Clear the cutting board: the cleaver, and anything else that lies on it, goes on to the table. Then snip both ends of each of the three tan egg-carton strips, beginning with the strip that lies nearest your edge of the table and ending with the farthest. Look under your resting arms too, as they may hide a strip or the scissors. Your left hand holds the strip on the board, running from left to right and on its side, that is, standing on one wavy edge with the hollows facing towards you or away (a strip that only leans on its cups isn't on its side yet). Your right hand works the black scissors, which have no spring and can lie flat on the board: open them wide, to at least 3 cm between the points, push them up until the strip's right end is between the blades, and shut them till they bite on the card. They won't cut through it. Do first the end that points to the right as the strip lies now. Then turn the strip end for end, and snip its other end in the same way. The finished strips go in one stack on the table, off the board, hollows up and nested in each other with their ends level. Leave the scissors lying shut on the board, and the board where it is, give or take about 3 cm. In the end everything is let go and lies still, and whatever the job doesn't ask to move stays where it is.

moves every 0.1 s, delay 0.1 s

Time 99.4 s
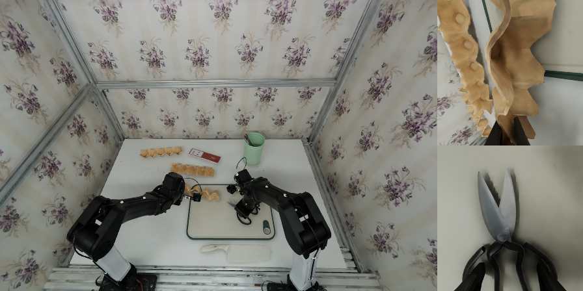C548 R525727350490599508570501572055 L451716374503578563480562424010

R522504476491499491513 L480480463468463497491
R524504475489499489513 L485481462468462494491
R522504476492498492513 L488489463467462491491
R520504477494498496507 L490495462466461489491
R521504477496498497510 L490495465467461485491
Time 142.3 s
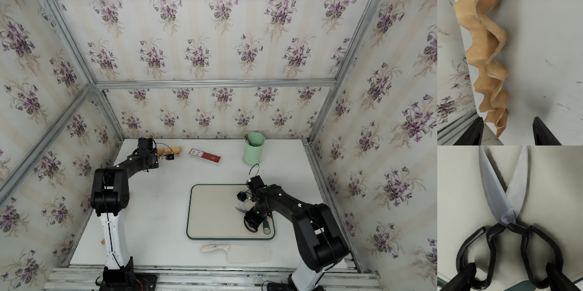C548 R536726340492600505570502571075 L410718425487574566506567426053

L503486514506503498500
L503487514506503498500
L502489512506503498500
L501494508504502498500
L501499504
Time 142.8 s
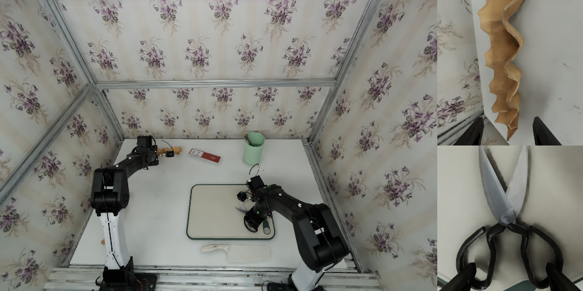C548 R536726340492600505570502571075 L411714428490571570505570429053

L501501502
hold
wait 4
L501504504501501500500
L501509509501502499500
L500515515
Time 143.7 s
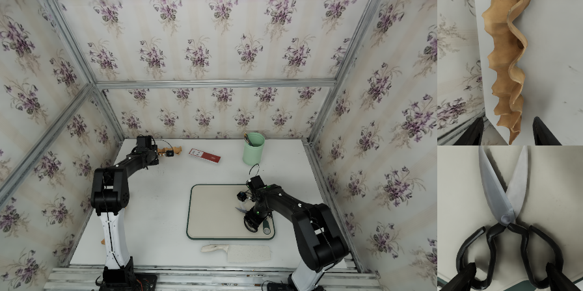C548 R536726340492600505570502571075 L411715430492570571505571430053

L499520518
L498520514500500500487
L497518510499499500487
L498511504499499500493
L498503503
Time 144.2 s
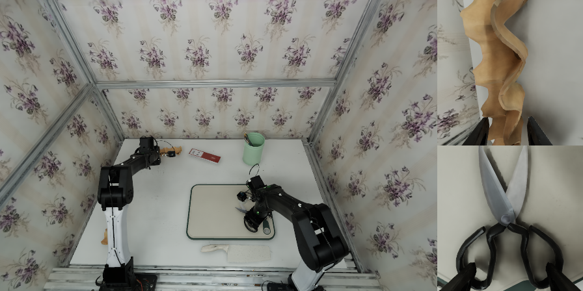C548 R536726340492600505570502571075 L411723435493571570505571429040

L498500500
L498500500
L498501499
L498501499
L498501499
L498501499
L498501499
L498501499
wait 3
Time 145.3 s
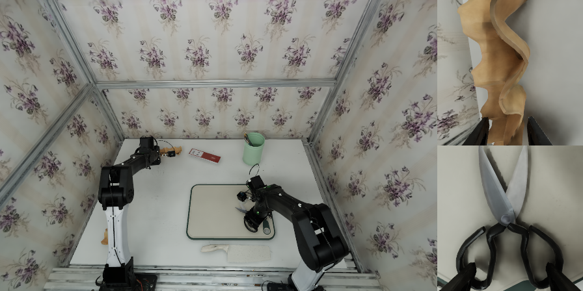C548 R536726340492600505570502571075 L410723435492571570505571430040

hold
L500501499500500500488
L500501499500500500488
L500501499500500500484
L500501499500500500490
L500501500500500500488
